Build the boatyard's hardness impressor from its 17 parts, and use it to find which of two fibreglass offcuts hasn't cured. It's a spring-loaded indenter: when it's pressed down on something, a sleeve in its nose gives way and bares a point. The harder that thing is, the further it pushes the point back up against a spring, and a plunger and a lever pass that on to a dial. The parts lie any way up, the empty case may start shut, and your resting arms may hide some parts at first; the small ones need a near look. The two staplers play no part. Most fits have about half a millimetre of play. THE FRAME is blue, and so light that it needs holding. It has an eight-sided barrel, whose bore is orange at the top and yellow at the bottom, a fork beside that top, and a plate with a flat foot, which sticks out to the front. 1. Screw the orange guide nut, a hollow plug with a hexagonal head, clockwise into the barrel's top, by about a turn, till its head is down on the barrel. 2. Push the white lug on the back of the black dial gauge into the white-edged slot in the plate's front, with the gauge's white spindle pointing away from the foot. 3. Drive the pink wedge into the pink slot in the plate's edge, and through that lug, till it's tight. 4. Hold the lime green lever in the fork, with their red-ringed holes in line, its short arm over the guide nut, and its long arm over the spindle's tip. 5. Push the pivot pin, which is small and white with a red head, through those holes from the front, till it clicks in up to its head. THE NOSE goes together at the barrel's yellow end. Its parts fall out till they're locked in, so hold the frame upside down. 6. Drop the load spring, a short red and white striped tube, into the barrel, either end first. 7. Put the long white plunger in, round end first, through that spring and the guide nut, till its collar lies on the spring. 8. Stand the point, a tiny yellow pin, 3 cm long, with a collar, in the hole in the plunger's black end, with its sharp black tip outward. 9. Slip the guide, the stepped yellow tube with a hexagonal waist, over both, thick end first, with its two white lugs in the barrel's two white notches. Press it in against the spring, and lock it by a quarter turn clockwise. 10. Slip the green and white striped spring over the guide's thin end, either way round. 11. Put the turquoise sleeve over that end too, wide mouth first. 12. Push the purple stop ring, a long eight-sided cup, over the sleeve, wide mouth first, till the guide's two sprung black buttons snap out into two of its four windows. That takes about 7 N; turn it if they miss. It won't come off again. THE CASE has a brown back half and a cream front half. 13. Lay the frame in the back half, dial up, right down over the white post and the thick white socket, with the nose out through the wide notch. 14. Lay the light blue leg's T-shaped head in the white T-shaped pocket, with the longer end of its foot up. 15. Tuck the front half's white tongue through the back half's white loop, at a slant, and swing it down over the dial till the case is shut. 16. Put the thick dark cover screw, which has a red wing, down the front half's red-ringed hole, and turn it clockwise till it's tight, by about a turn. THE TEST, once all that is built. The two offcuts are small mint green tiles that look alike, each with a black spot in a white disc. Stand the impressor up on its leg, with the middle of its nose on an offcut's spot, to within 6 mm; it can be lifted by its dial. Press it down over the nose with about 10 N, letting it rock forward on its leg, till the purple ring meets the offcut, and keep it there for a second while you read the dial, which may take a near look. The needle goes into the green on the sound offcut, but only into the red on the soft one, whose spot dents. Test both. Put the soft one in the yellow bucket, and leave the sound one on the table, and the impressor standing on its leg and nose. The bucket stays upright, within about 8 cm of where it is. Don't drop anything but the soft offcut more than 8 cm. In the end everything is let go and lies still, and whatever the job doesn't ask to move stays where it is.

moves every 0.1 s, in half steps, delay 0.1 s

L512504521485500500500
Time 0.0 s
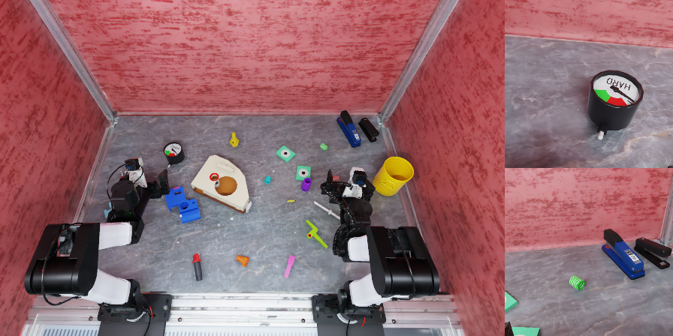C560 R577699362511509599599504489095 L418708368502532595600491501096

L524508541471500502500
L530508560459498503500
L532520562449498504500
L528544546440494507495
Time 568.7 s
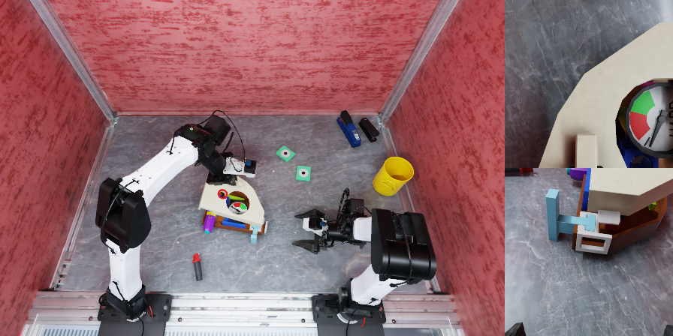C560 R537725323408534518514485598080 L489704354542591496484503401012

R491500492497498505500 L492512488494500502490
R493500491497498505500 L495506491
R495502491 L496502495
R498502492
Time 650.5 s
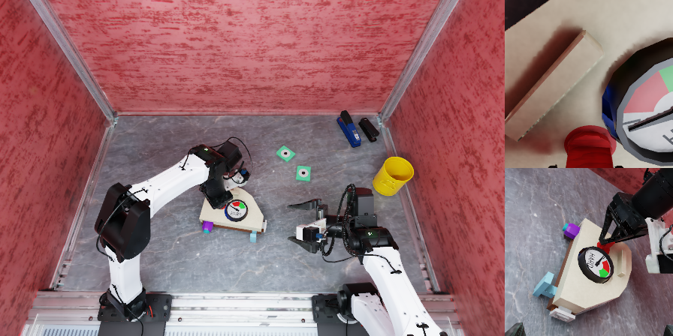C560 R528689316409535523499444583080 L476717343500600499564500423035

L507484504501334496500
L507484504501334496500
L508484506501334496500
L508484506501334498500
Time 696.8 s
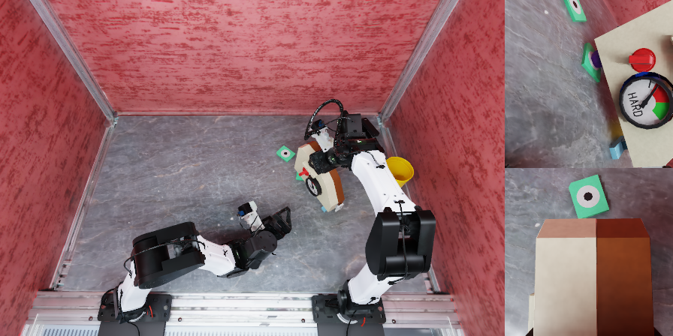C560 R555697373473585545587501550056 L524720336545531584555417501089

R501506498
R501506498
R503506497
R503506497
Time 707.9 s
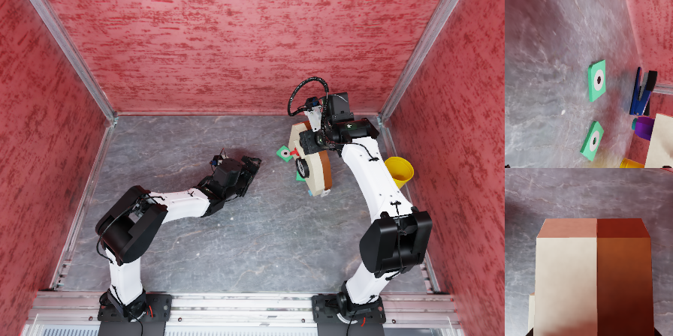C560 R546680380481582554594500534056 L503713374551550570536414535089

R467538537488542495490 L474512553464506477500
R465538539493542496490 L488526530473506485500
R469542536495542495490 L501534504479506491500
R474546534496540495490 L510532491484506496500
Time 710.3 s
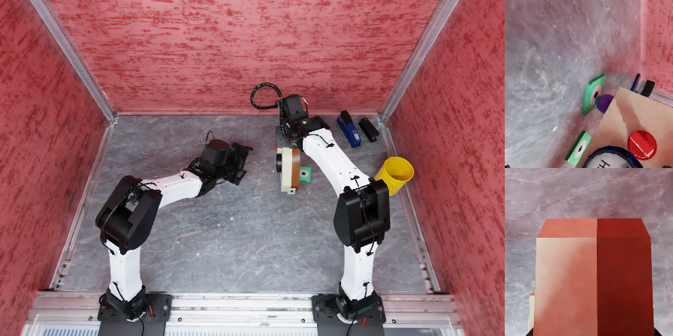C560 R534694391501584554600499500056 L499714383558555560527417549089

R504492499
R501492498
R501492498
R501492498
R501492498
R501492498
R501492498
R501492498
R500492500
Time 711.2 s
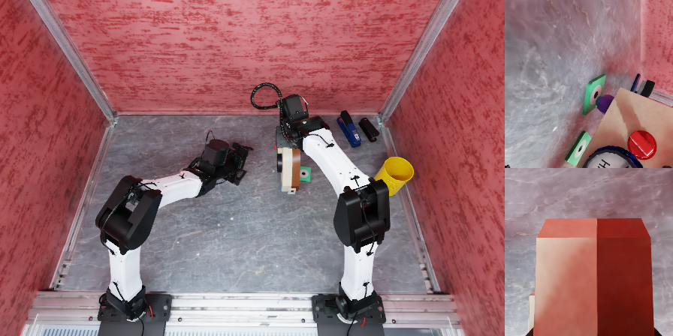C560 R534694391502584554600498499056 L499714383558555560527417549089

R500492500
R500492500
R499492502
R499490502
R501496502
R503504503503500503490
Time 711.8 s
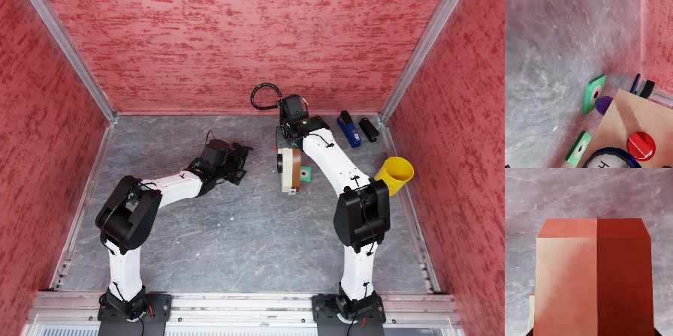C560 R534694391502584554600498499056 L499714383558555560527417549089

R503512503
R503516503
R504520501502498506490
R504516499
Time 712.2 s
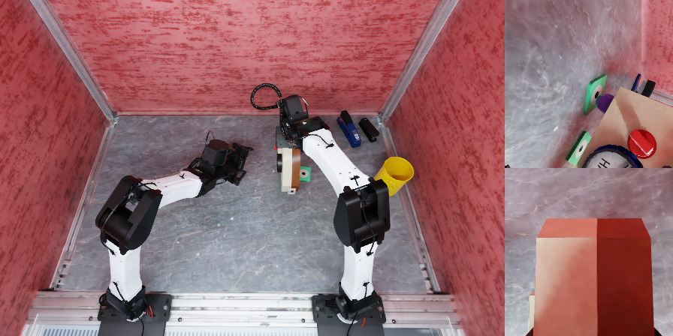C560 R534695391502584554600499499056 L499714383558555560527417550089

R504510501
R504508499
R503508497
R503508497
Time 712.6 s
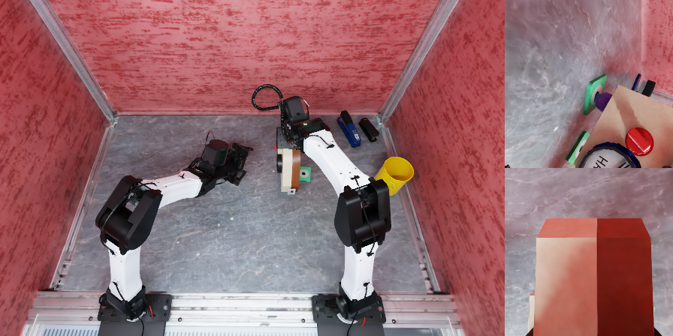C560 R534695391501584555600500499056 L499714383558555560527417550089

R503508497
R502506499
R500506500
R500506500
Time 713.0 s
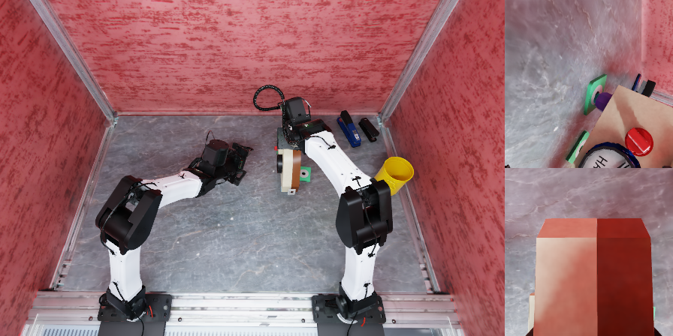C560 R535695391500583555600501499056 L499714383558555560527417550089

R499506498
R499506498
R499506498
R499504498
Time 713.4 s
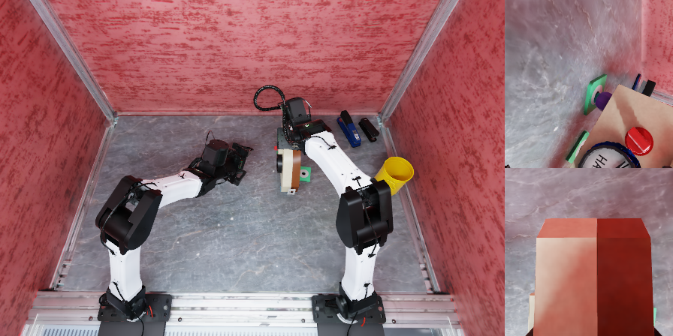C560 R535696391499583556600501500056 L499714383558555560527417550089

R499504498
R501504498
R501504498
R501504498
R499504498
R499504498
R499504498
R499504498
R499504498
R499504498
R501504498
R499504498
R498502499
R496502499
R496502499
R496502499
R496502499
R496502499
R498504501
R500506500
R499506502501500502490
R499506502
R497508503
R496508501
R496506501
R497508503
R497506503
R496506501
R496506501
R498506501
R498506501
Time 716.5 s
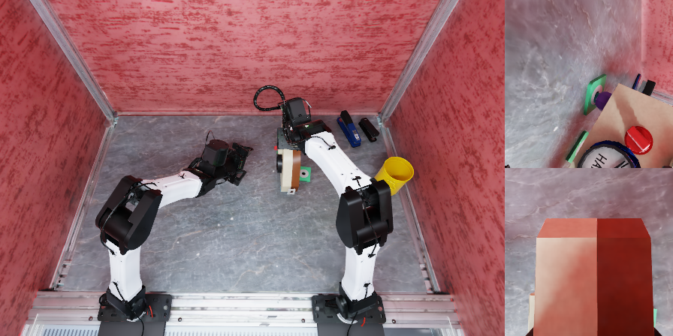C560 R535696391499583556600501500056 L499714383558555560527417550089

R498506501
R498506501
R499506502
R501504502
R500504500
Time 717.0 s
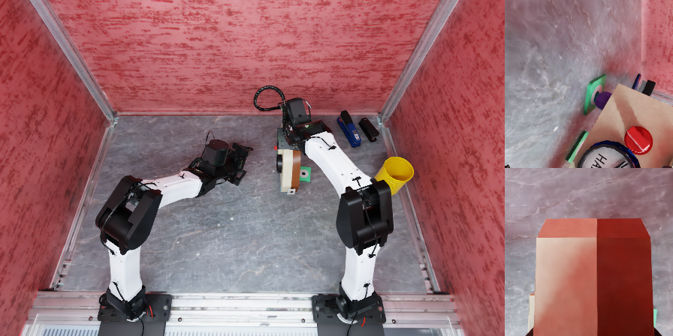C560 R535696391499583556600501500056 L499714383558555560527417550089

R498504501
R498504501
R500504500
R500504500
R500504500
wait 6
R498508501
R498514499496500499490
R504522499491502498490
R508530498487502498490
R508536498482502497490
R505544496480502497490
R506550492476500496490
R505556490474500495490
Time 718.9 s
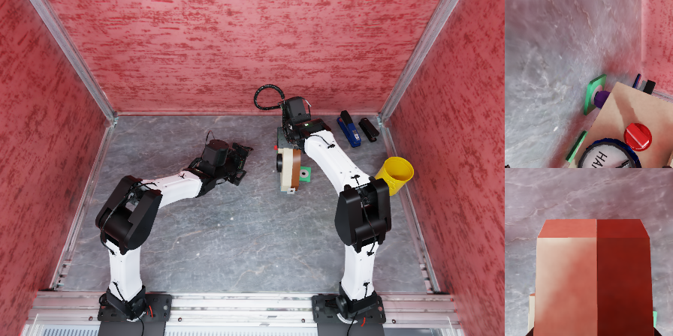C560 R535696393499583555600501499056 L499714383558555560527417550089

R506564484472500496490
R508566477472498496490
R509570473472498496490
R508572471472498496490
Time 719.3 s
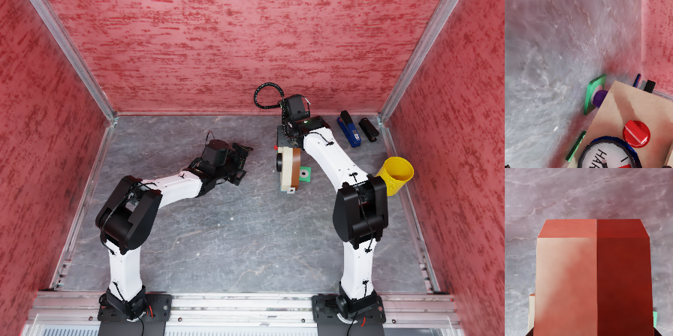C560 R535697393500585553600501499056 L499714383558555560527417550089

R510576468469498494490
R509582466467498493490
R510586462465498493490
R510586462465498493490
R512586461465498493490
R512586461465498493490
R510586462465498493490
R510586462465498493490
R510586462465498493490
R512586461465498493490
R510586462465498493490
R512586461465498493490
R510586462465498493490
R510586462465498493490
R510586462465498493490
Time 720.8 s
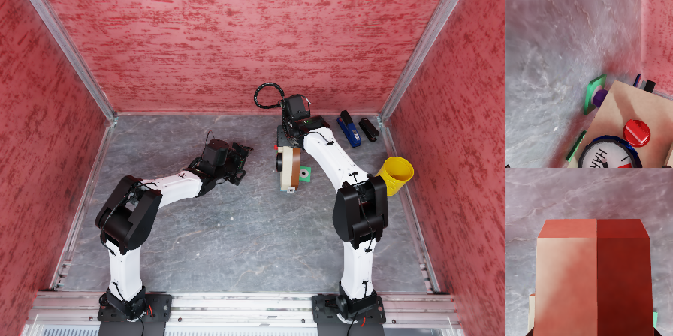C560 R535697394500585553600502498056 L499714383558555560527417550089

R512586461465498493490
R510586462465498493490
R510586462465498493490
R510586462465498493490
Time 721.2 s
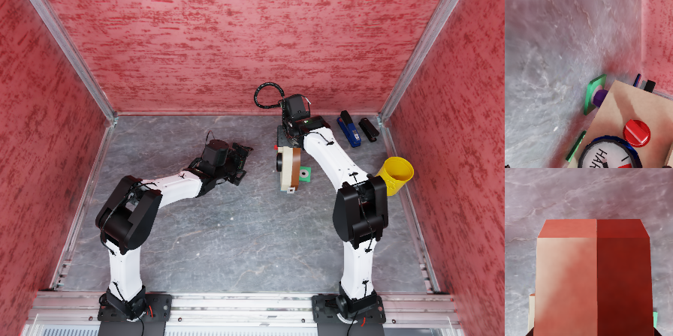C560 R535697394500585553600502498056 L499714383558555560527417550089

R512586461465498493490
R510586462465498493490
R510586462465498493490
R510586462465498493490
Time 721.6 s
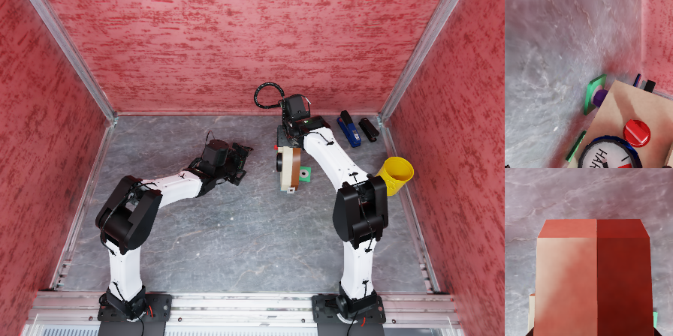C560 R535697394500585553600502498056 L499714383558555560527417550089

R512586461465498493490
R510586462465498493490
R510586462465498493490
R510584462467498493490 L500500500498508492500
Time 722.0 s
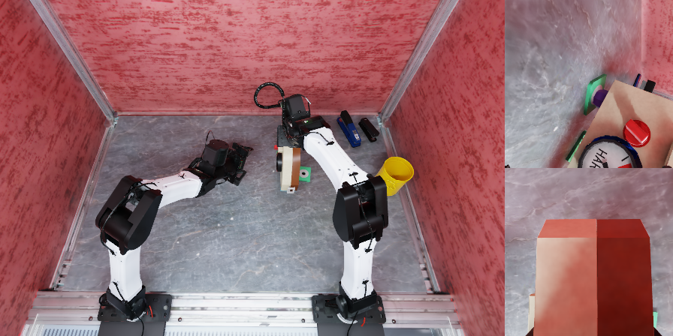C560 R535697394500585553600502498056 L499714383558555560527417550089

R509584460466498491490 L500500500498516484500
R507584460466496491490 L502500499496522478500
R507582459466496491490 L498504499493524477500
R507582459468496490490 L499510498493526477500
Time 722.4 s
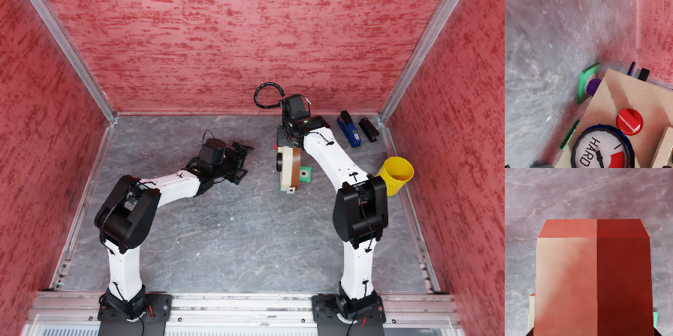C560 R535697394500585553600502498056 L499712383566550556524415548089

R505580459468496490490 L504518493491530476500
R505580459468496490490 L507520490489532476500
R507580459470496488490 L506516492489532476500
R509580460470496488490 L507508494491534469500
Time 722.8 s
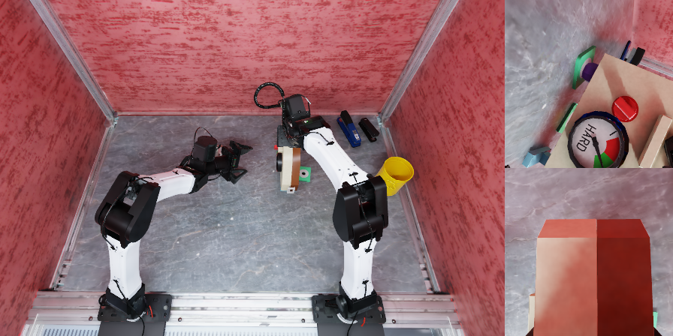C560 R535697394500585553600502498056 L499713382577544546520415548089

R509580460470496488490 L510498497492538465500
R507580459470496488490 L508492500494530471500
R509580460470496488490 L508490498496520480500
R509580460470496488490 L507488496496512487500
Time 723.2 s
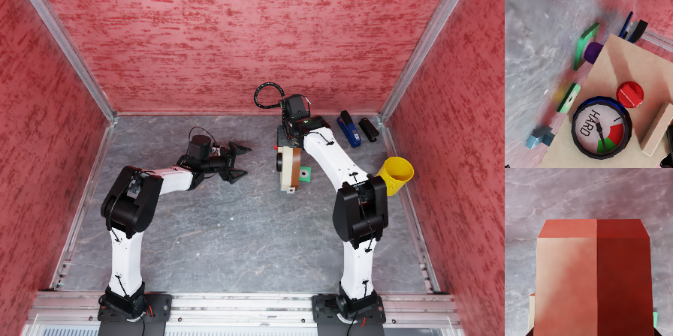C560 R535697394500585553600502498056 L499715382588535533516414548089

R509580460470496488490 L508492500497508490500
R509580460470496488490 L503498503496504495500
R507580460470496488490 L502502506496502495500
R509580460470496488490 L500504506
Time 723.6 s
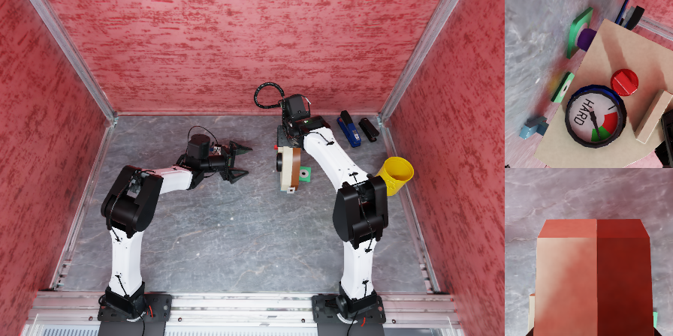C560 R535697394500585553600502498056 L500713381590531529515413547089

R509580460470496488490 L499508504
R509580460470496488490 L497506503
R507580460470496488490 L497500503
R509580460470496488490 L499498502
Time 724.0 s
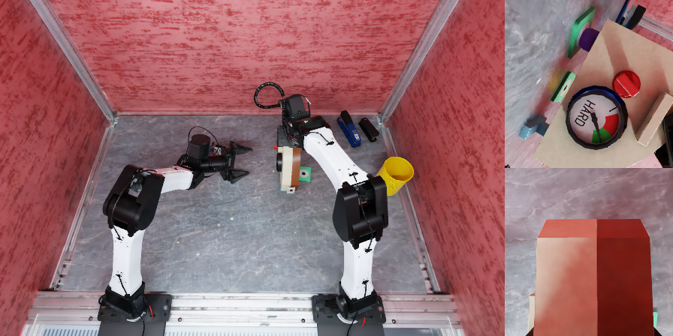C560 R535697394500585553600502498056 L500714381591531528514414549089

R509580460470496488490
R509580460470496488490
R507580460470496488490
R507580459470496488490
R509580460470496488490
R509580460470496488490
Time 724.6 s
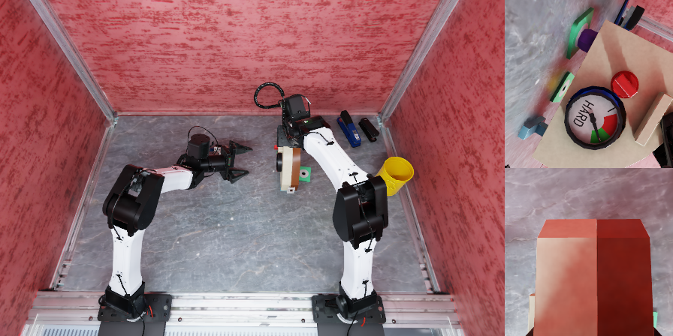C560 R535697394500585553600502498056 L500714382591531529514414549089

R509580460470496488490
R507580460470496488490
R509580460470496488490
R507580460470496488490
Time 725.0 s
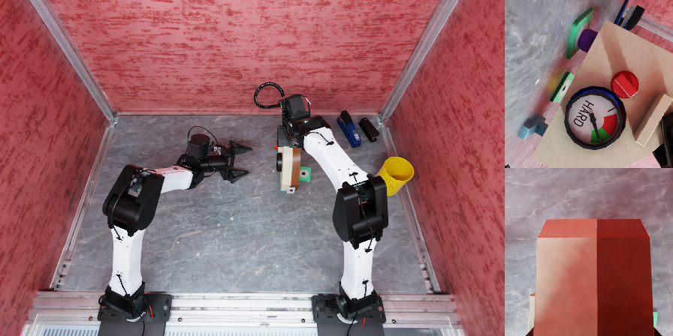C560 R535697394500585553600502498056 L500714382591531529514414549089

R507580460470496488490
R509580460470496488490
R509578460470496488490
R507580460470496488490
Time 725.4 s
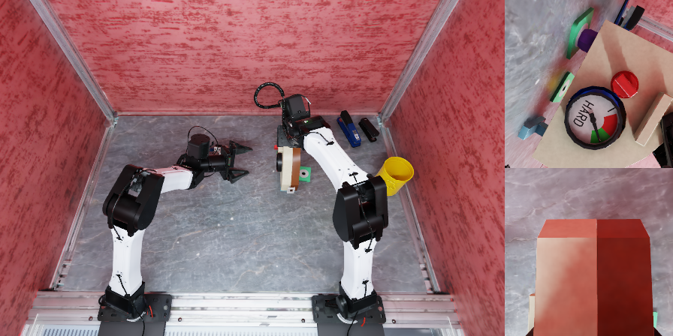C560 R535697394500585553600502498056 L500714382591531529514414549089

R507580460470496488490
R506580457468496488490
R505578453468494488490
R502578449468494488490
R502578448467494487490
R502578448465494487490
R504578447465494487490
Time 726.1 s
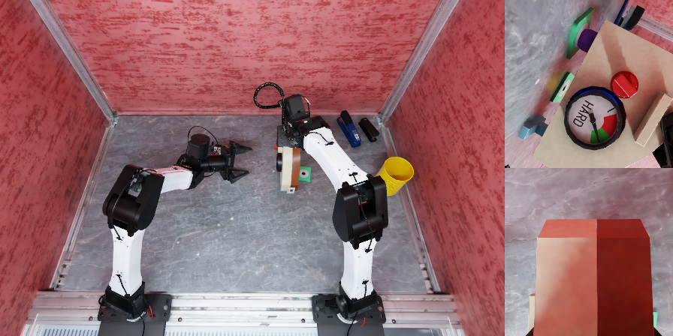C560 R535697393500585553600501499056 L500714382591531529514414549089

R504578449466494489490
R504578449466494489490
R504578449466494489490
R504578449466494489490
R504578449466494489490
R504578449466494489490
R504578449466494489490
R504578449466494489490
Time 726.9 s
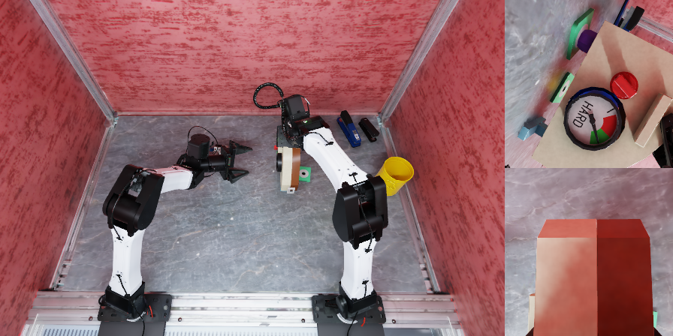C560 R535697393500585553600501499056 L500714382591531529514414549089

R504578449466494489490
R504578449466494489490
R504578449466494489490
R504578449466494489490
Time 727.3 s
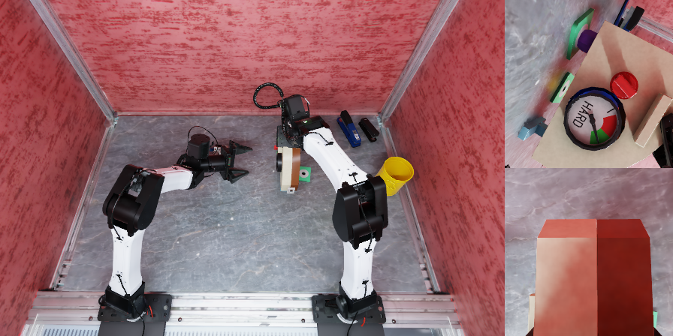C560 R535697393500585553600501499056 L500714382591531529514414549089

R504578449466494489490
R504578449466494489490
R504578449466494489490
R504578449466494489490
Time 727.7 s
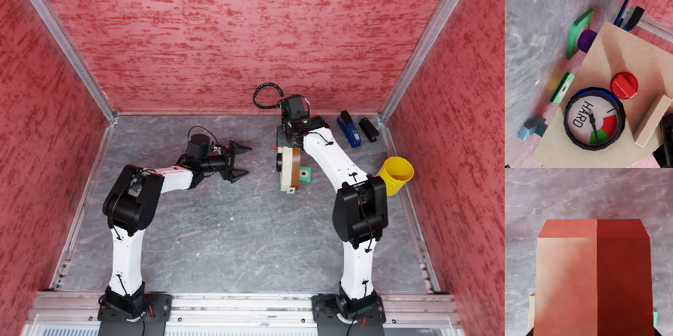C560 R535697393500585553600501499056 L500714382591531529514414549089

R504578449466494489490
R501558460476494490490
R501538473485496492490
R498518484496496495490
R496500495505496496490
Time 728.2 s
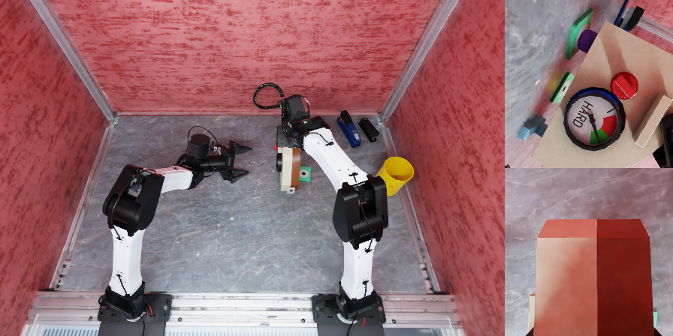C560 R535697393500584554600501499056 L500714382591531529514414549089

R495494491507496496490
R497488488509498495490
R495478491507498496490
R496468493503498495490
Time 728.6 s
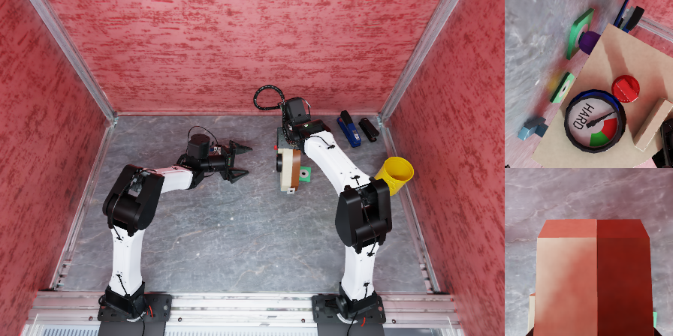C560 R535696392500582557600501499056 L500714382591531529514414548089

R495470495
R495470495
R496474495
R499474496
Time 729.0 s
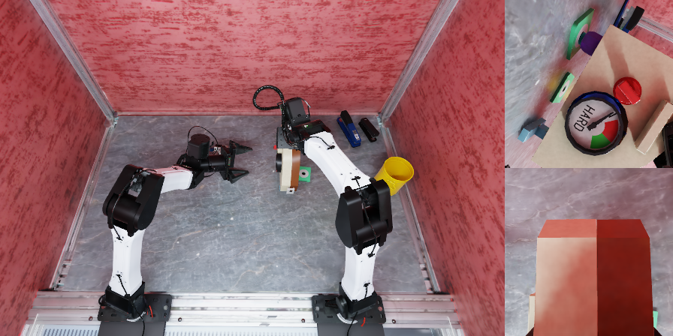C560 R534695392499582557600501499056 L500714382591531529514414548089

R499474496
R498476499
R501478502505498496490
R502480508508500498490
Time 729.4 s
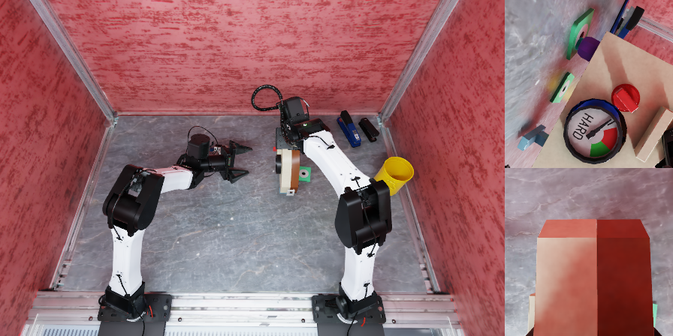C560 R534695390500584555600501500056 L500714382591531529514414548089

R505484509508500498490
R507486509508500498490
R505486509506500500490
R505486509506502500490
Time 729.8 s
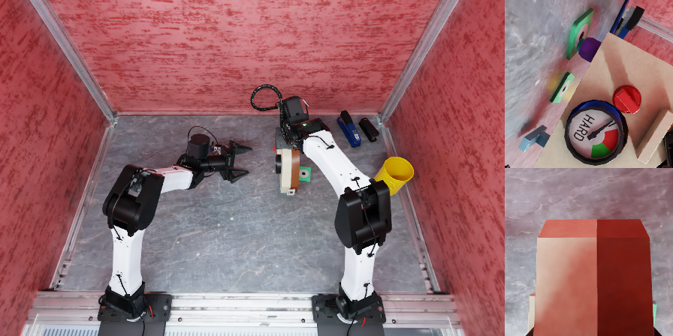C560 R533694390500584555600500501056 L500714382591531529514414548089

R502486508506502500490
R502488506
R501488504
R501490502
